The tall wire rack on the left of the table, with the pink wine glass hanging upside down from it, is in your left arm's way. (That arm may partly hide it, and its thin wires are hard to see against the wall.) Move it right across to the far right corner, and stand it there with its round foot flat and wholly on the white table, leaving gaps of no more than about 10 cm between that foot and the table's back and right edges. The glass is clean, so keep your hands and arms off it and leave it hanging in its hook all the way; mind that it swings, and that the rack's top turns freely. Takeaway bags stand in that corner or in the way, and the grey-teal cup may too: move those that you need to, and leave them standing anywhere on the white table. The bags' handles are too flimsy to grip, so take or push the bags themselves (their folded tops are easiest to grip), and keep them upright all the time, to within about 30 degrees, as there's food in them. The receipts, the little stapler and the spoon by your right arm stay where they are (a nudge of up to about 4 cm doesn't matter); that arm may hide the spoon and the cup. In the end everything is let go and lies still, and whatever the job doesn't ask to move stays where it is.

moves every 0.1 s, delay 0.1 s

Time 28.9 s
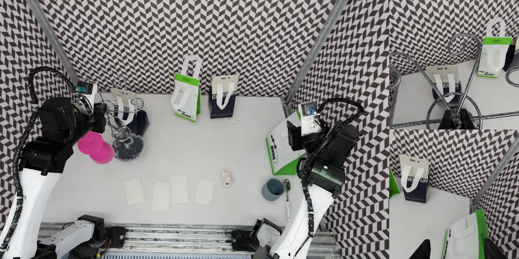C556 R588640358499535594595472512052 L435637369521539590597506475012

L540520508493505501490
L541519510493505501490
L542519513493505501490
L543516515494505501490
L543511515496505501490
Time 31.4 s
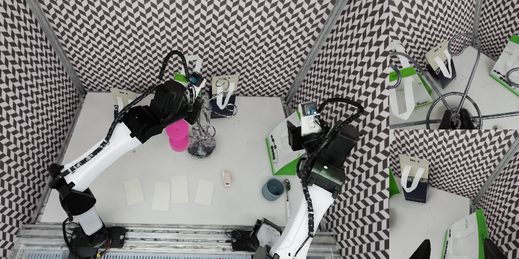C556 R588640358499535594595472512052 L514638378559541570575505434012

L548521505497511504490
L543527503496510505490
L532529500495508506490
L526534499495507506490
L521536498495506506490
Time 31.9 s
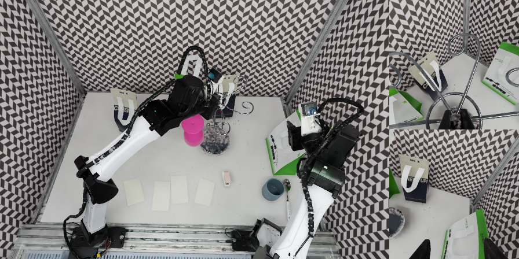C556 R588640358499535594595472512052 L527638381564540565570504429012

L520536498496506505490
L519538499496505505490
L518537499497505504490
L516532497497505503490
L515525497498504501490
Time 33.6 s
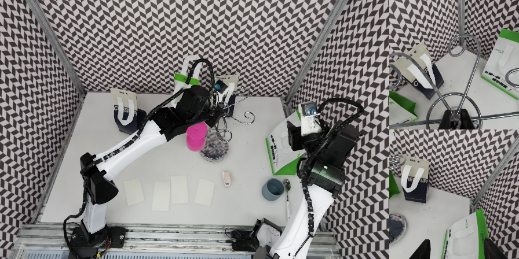C556 R588640358499535594595472512052 L531650381565543563567506426012

L503510496497502502490
L502509497497501502490
L501509498497500502490
L500509499497500502490
L500509499497500502490
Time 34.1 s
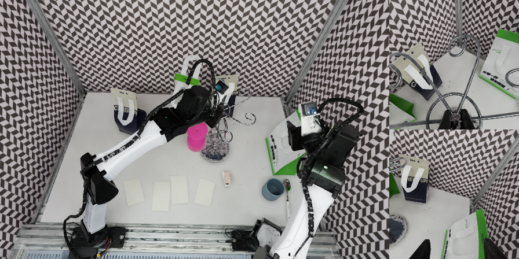C556 R588640358499535594595472512052 L532650381567542561566506425012

L500509499497500502490
L499509500497500502490
L499508500497500502539
L499508500497500502539
L499510500498500503528
L496520500497499506500
L496524500496499507500
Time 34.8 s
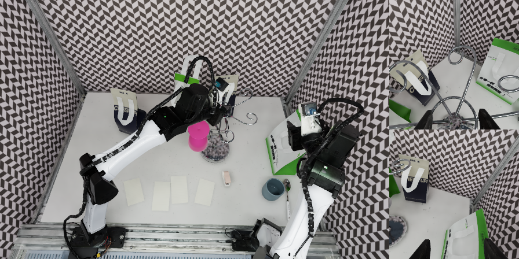C556 R588640358499535594595472512052 L533646380569538561565503424049

L496524500496499507500
R493501498 L492517496497499507500
R487501496 L487508492498499506500
R478501492 L479495484499499504500
R472504490 L472480478
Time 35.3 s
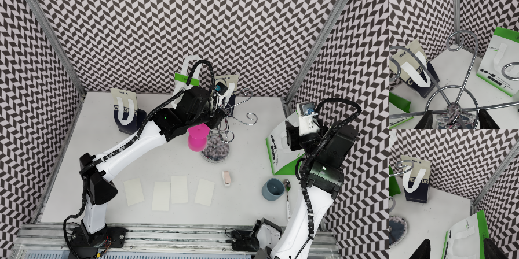C556 R585639357498534594595471513052 L531652379567545559565504424049

R470508490497502502500 L466475478
R472512492496504503500 L463477481
R476513495496506503500 L462489487
R477514497496508503500 L462499492500499502500
R479513499496509502500 L461504497
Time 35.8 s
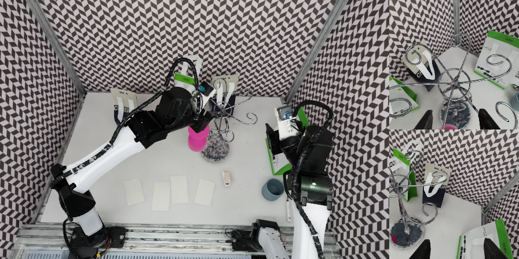C556 R567638354490533594593471520052 L519641369568542560565504424049

R480511501497510502500 L460504500
R483510503497511501500 L461501499501501501500
R483510505498512501500 L462500497
R482508508498512501500 L463500496
R481508511499511501500 L464499497502502500500
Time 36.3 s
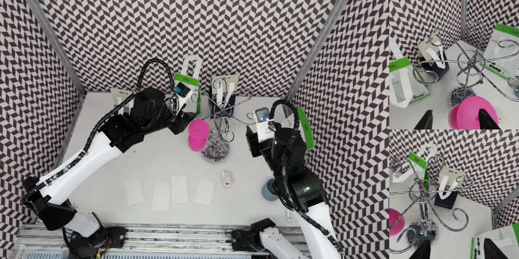C556 R553639353489534593593472522052 L502641368566542562567504425049

R480505514500511501500 L464501497
R480499513502510501500 L464503496
R478494515503509502500 L465501496501503501505
R477489515505508504500 L465503495500503501505
R476489516505508504500 L465504495500503501500
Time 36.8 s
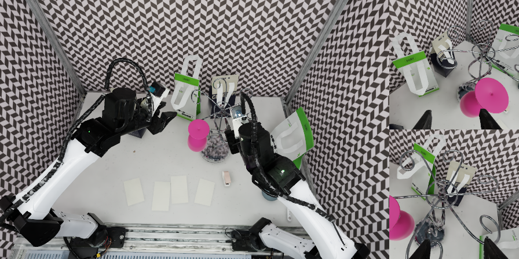C556 R540644358493540591593470520052 L485638367567540563567504426052

R476491516504507504500 L468505495500504501500
R484492513504506504500 L479506496499504502500
R491492510504505504500 L483506496499504502500
R495491507504505503500 L486507497499504502500
R493491506503504503500 L483507498499503502500
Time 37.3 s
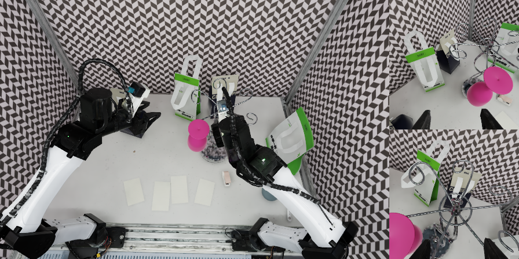C556 R531644362496539592594470517052 L474637366567538563567504426053

R492493506503503503500 L485506498499503501500
R495495505503503503500 L491506498499503501500
R498495504503503502500 L493507499498503501500
R499495503502503502500 L493508500498502502500
R499497503502503502500 L491507500
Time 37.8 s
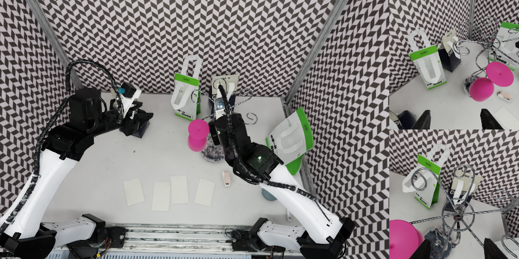C556 R529643364496538593594471516052 L468637365568538563566504425053

R499496502502503502500 L491506500
R500496502502503502500 L491504499
R500497502 L494505500
R501497502 L497505501
R500497501 L499505501
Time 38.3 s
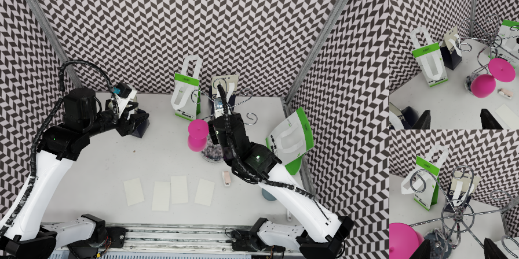C556 R529643364498537593595472514052 L465637364568539563566504425053

R500498500 L499505502
L498505502
L498505502
L499505502
L500504502
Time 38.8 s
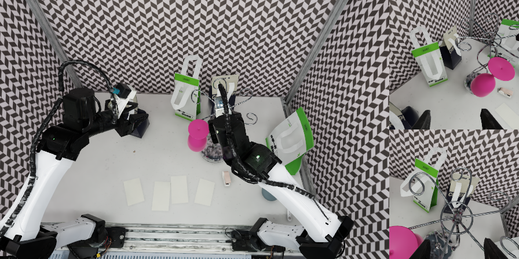C556 R529642364498536593595473512052 L465637364568539562566505425053

L501504502
L500504502
L500504502
L500503502
L501503502
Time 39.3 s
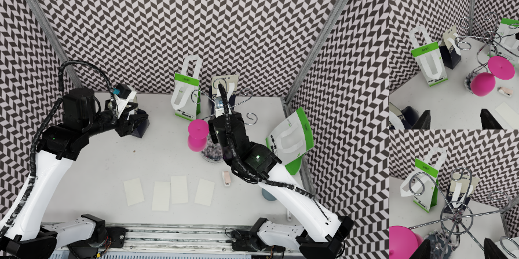C556 R529642364498536593595473512052 L465637364568539562565505424053

hold
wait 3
R500503503
R500505506
R500510515499500499500
R499517522499500498500
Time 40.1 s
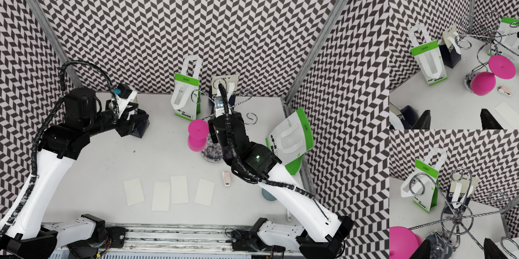C556 R529642365498535594596473512052 L465638365568540561565504424053

R500523530
R498525532499500498500
R497520532
R496516530
R496512524
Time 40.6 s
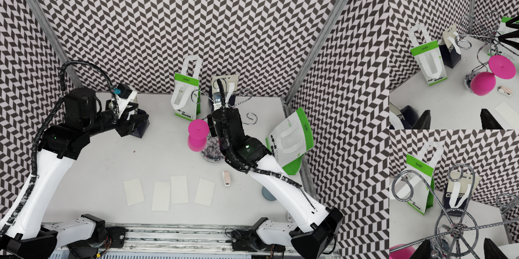C556 R530649375501537593595472510052 L465638365568540561565504424053

R497509519
R497506512
R499505507
R499505504
R500506503
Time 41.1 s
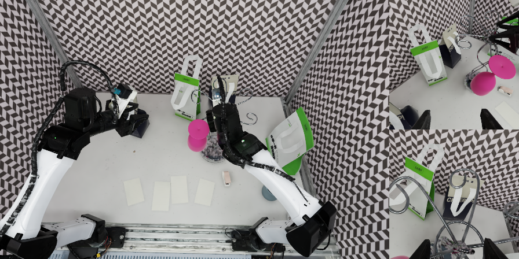C556 R529650380500535594596473511052 L465638365568540561565504424053

R501507503
R501507503499499498488
R501506503499499498488
R500503502499500499493
R500502501
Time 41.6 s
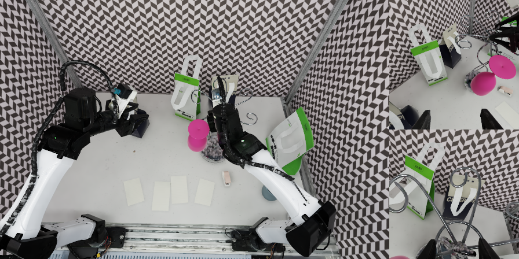C556 R529652381499536593595472511040 L465638365568540561565505424054

hold
hold
R500500500500500500490
R500500500500500500490
R500500500500500500495
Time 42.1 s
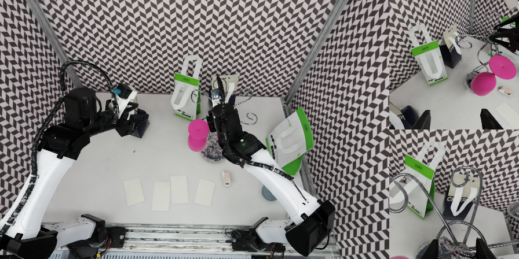C556 R529652381500536593595471512033 L465638365568540561565505425054

hold
hold
hold
R500500500500500500469
R500500500500500500469
R499501499499499500486
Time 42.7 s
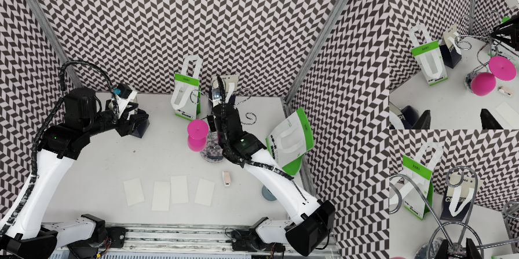C556 R530652381501535594595471510015 L465638365568540561565505425054

R498501499499499500485
R498501499499499500485
R498498500501499500490
R499494501502499500490
R499490503504499501490
R498485504506499501490
R498480503505499501490
R498475503505500502490
R499470502504500502490
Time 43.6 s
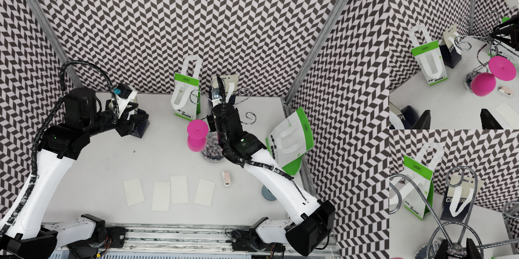C556 R530652382500536593595471511015 L465638365568540561565505425054

R500467500503500502490
R502468497502500502490
R504469495502501502490
R505471496504502503490
R505471498506503503490
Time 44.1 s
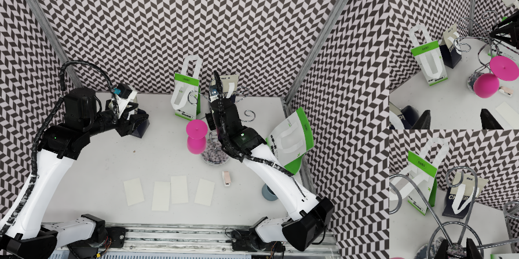C556 R528651381498542591594469516015 L465638365568540561565505425054

R505472500507503504490
R506472501507503504490
R506472501508503504490
R504472501508503504490
R503473502508503504490
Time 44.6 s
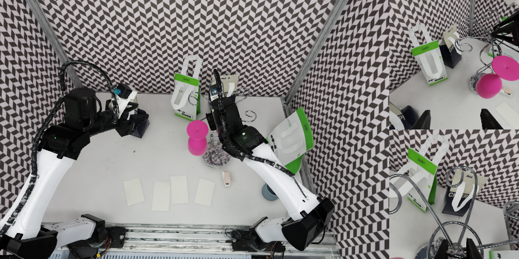C556 R529650381499544590594469516015 L465638365568540561565505425054

R504474502509503504490
R504476504509503505490
R502479504508502504490
R501480503507501504490
R499482502507501504490
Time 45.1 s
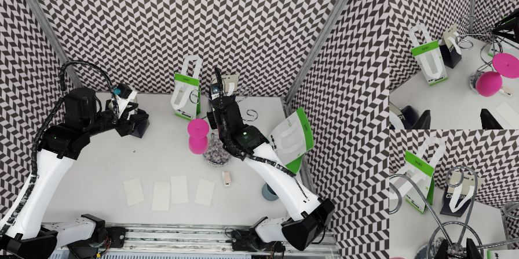C556 R530648381500542591594469514015 L465638365568540561565505425054

R499485501506500504490
R500489500504500503490
R501493499
R501497498
R501498497
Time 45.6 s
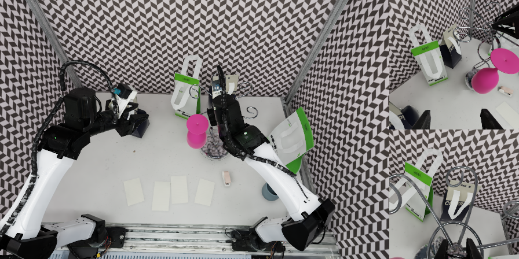C556 R529644382500537593595471511015 L465638365568540561565505425054

R500499498
hold
R499502499
R499502500
R499502500
R501502501
R503502502
R509502505
R515502508
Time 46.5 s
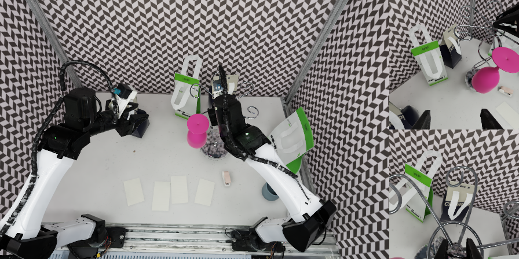C556 R530643382500536593595471511015 L465638365568540561565505425054

R522502512
R526502514
R527502517
R525503520500497500490
R522503522500497500490
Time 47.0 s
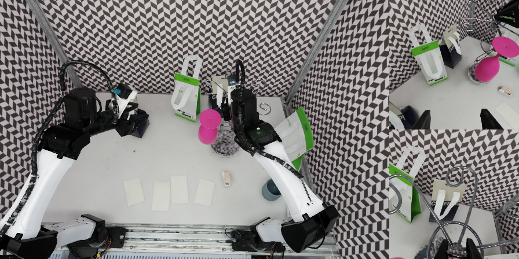C556 R543643386504538593595471508015 L465638365568540562565505425054

R520503525501496501490
R518503528501495501490
R517503533501495501490
R515502536501495501490
R515502537502495501490
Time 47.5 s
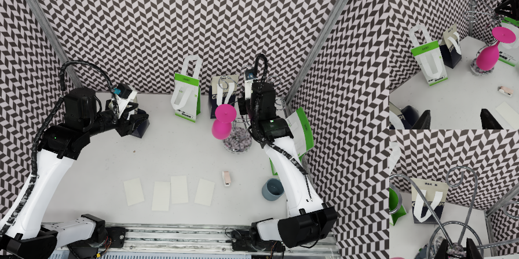C556 R557644393507539592595471505015 L465638365568540562565505425054

R516500536502495502490
R517499536503495502490
R517499537503496502490
R517499537503496501490
R517500537502496501490
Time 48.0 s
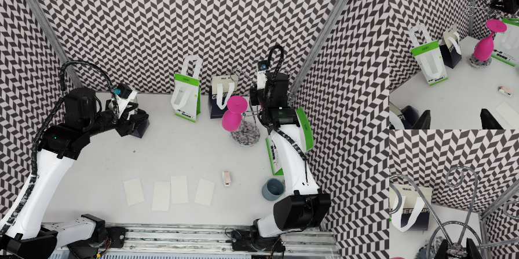C556 R568644403509539592596471503015 L465638365568540562565505425054

R518500537502496501490
R519501537502496501490
R520502536502496501490
R520504535501496501490
R521505535501497501490
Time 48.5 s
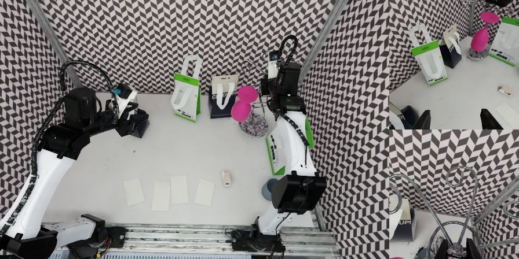C556 R580643415512538592596471500015 L465638365568540562565505425054

R520505535501497501490
R520507534500497502490
R520509533499497502490
R521510532498497502490
R518515528498497502490
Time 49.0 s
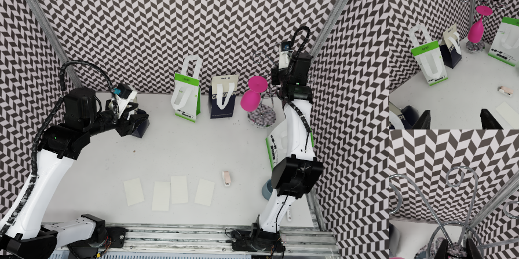C556 R592642426515535592596471496015 L465638365568540562565505425054

R516519525498497502490
R507520517497496502490
R502523515497495502490
R499524513498495502490
R498524512499495502490
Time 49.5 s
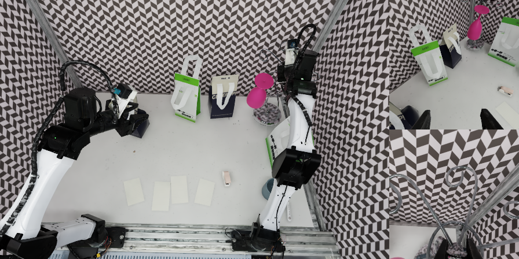C556 R600645432518537591595471494015 L465638365568540562565505425054

R498526512500495502490
R498527512500495502490
R498524510500496502490
R497517508501496502490
R497512507502496501490
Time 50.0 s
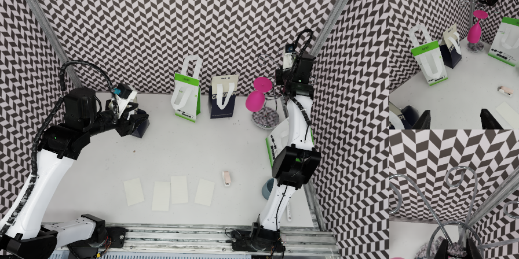C556 R600651433517539591596471495015 L465638365568540562565505425054

R496513506502496501490
R496515504501496502490
R496515503500496502490
R495515501498496502490
R495515499497496502490
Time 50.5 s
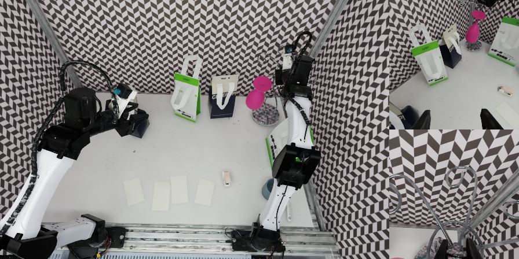C556 R600651435517535592595471493015 L465638365568540562565505425054

R495515499497496502490
R495514499497496502490
R495515499497496502490
R495514499497496502490
R495514500496496502490
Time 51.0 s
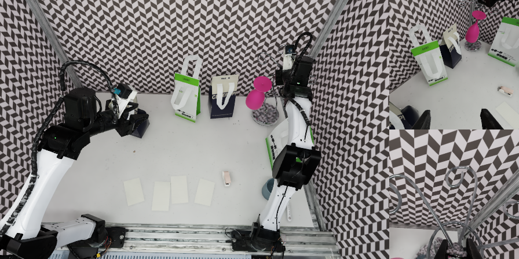C556 R601651435516534593595471494015 L465638365568540562565505425054

R495514500496497502490
R495514500496498502490
R496514500496499502490
R498513500496499502490
R499513500496500501490
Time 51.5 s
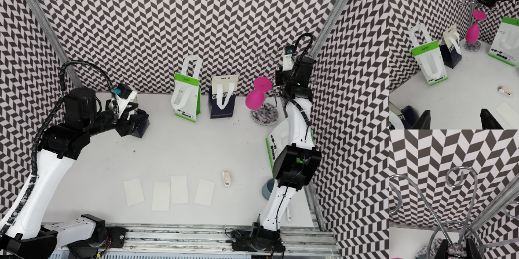C556 R600651435514533593596471496015 L465638365568540562565505425054

R499513500496500501490
R499513500496500501490
R501513500496500501490
R500513500496500501490
R500512500496500501490
R500512500496500501490
R500512499496500501490
R500512500496500501490
R500512500496500501490
R500511500496500501490
R500511500496500501490
R500511500496500501490
R500511500496500501535
R500511500496500501535
R500509500497501501526
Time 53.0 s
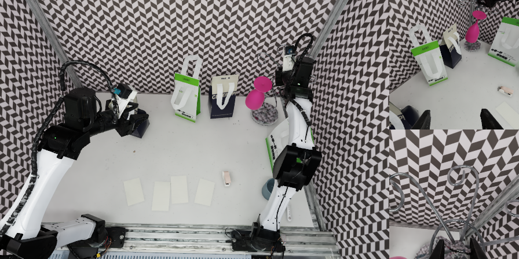C556 R600652435513534593596471497023 L465638365568540562565505425054

R503501502
R504497504502502499500
R504497504503502499500
R503494498502501499500
R501491492
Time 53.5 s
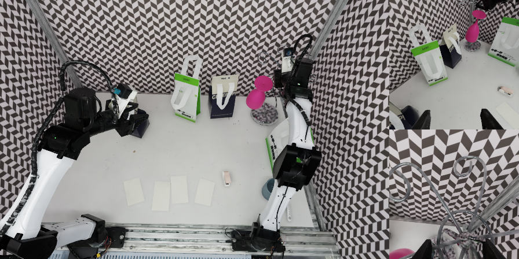C556 R599655434512538592596473499049 L465638365568540562565505425054

R499485480
R497480469
R495473459
R495464456503501498500
R496456455505501498500
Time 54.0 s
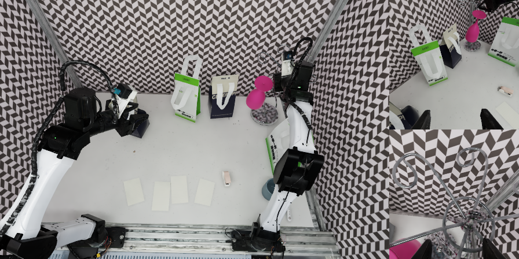C556 R598655428511541591597474499049 L465638365568540562565505425054

R497456455504501498500
R497458456503501498500
R498463456
R498471461
R499477467
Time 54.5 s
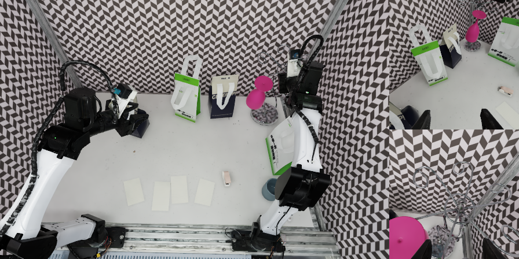C556 R595642414512537592596473498049 L465638365568540562565505425054

R499484477
R500490484
R500491487
R500490488
R500488489
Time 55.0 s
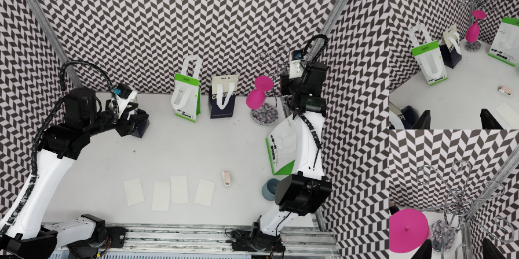C556 R595640410513539591596474498049 L465638365568540562565505425054

R501488489503499498500
R500487490503499498500
R500489493
R498493498
R499499501
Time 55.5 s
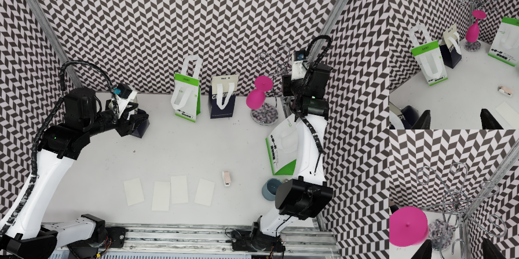C556 R595637407513537592596472497049 L465638365568540562565505425054

R500500502
R500500502
hold
hold
hold
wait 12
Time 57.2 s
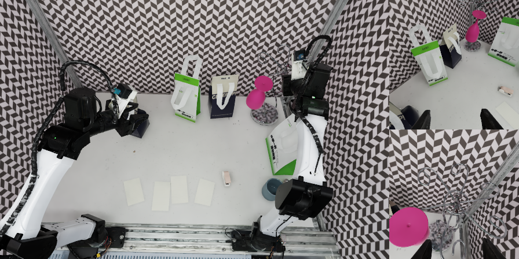C556 R595637407513536592596472498049 L465638365568540562565505425054

hold
hold
hold
hold
hold
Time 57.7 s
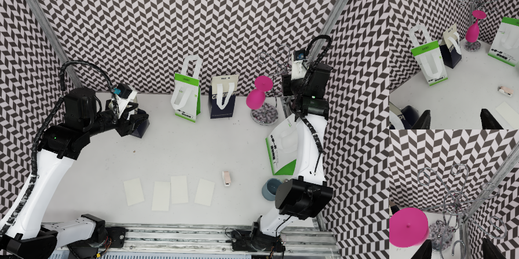C556 R595637407513536592596472498049 L465638365568540562565505425054

hold
hold
hold
hold
hold
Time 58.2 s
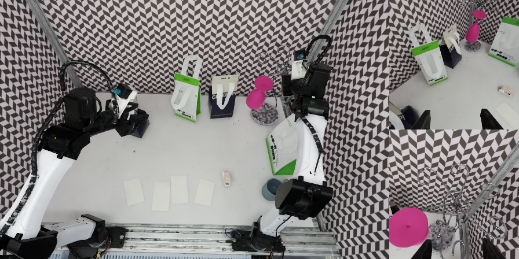C556 R595637407513536592596472498049 L465638365568540562565505425054

done
